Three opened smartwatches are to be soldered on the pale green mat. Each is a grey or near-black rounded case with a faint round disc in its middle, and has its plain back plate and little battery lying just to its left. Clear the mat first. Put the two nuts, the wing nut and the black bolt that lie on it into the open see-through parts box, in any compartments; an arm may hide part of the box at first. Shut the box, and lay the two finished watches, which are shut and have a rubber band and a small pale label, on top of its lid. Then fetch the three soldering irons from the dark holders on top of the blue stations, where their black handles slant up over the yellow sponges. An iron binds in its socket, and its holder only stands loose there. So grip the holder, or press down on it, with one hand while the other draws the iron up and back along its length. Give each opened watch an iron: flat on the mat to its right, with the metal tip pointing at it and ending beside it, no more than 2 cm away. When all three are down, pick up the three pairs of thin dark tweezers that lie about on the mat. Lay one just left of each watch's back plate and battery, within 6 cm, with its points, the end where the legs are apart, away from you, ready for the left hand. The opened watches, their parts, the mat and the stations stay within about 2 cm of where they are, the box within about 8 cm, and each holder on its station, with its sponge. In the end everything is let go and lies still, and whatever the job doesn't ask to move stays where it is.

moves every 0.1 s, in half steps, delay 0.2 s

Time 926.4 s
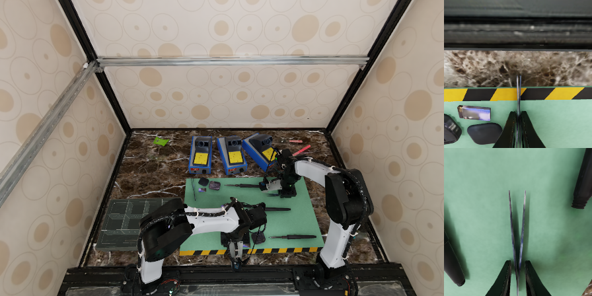C551 R568724363500600500498500600009 L511724310498600499400498498011

L503498503
L503498503
R500480500 L504480501
R500460500 L503462503
R487436495500512500498 L497426501500496500528
R472414496502522501498 L488396498500492500528
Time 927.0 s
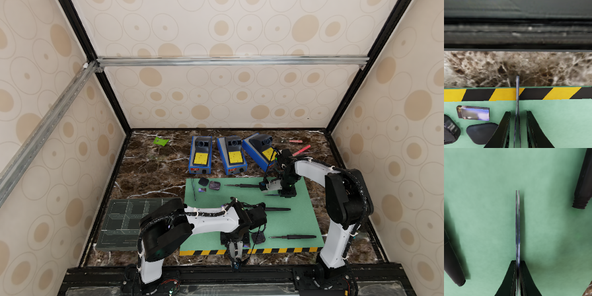C551 R568724362500600499498501600003 L511723310498600498400498498017

R424424480504552500498 L440394490498474506515
R385442464504580500498 L392404481496458511500
R361462449503604499498 L353420476493442512500
R357472449501620498498 L336430476493432514500
R365476461503626499498 L341438481495424509500
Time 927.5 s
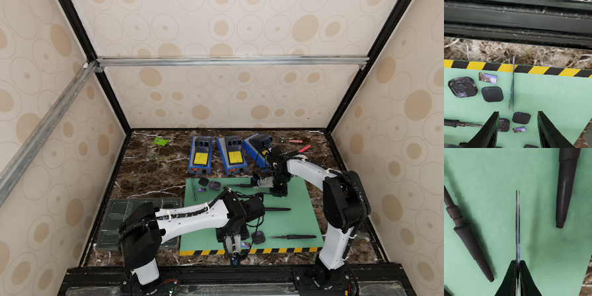C551 R555717358501600498519502598003 L505703310502600500401502487044

R374486466501628498498 L353442488497418503500
R381494464500626496498 L367454496501412498500
R384492461500624496498 L378462502501410496500
R376490460501618496498 L395476508502410494500
R372488459501614496498 L405484514503410492500
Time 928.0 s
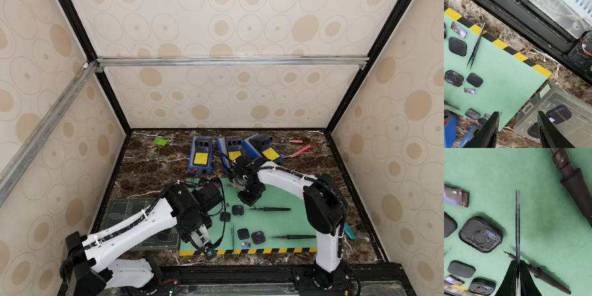C551 R527716349502600498575500566003 L476687309506600505420508441044

R365488467504598501498 L416492520501408492500
R364490475505582504498 L420496526502408490500
R395500484506560507498 L425502536499408491500
R426510494504544506498 L425508542496406492500
R470524500504530501498 L426514549494406493500
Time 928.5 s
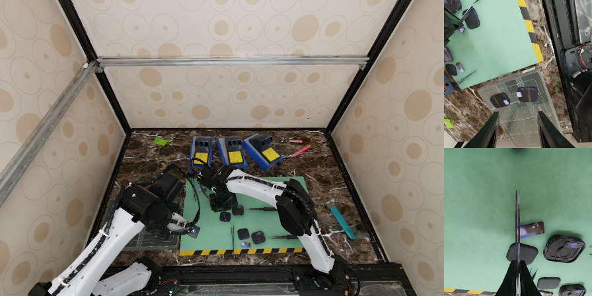C551 R498717341500600499598500518003 L456681313508599515470517406044

R485532507504520501498 L428516556492406493500
R495530507504512501498 L430518562489408494500
R500532504503506499498 L430518568489410494500
R499522504 L437516573493420495500
R495512507 L442516570494430498500
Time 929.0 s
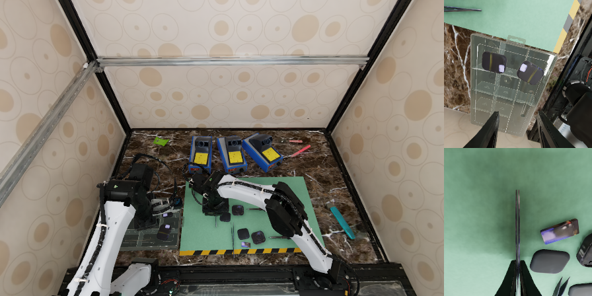C551 R494723339501600497600499503003 L439683319501599510532509406044

R495508509 L458510557499450497500
R495508509 L470508546500464500500
R495506509 L481506534502480501500
R493506506 L490504528504488501500
R495506507 L491502524504492501500
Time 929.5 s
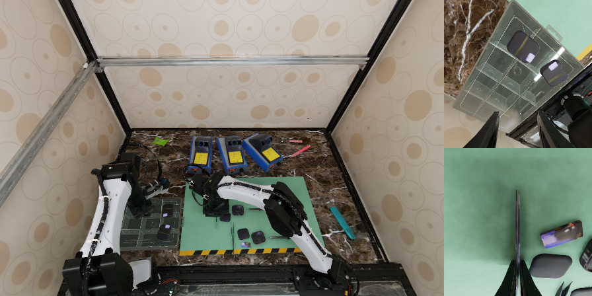C551 R494724338501600497600499503003 L431685328500600503563502423044

R495506507 L492502523504494501500
R495506507 L492502523504496501500
R495506507 L490504522
R495506507 L491504518
R495506507 L493502512
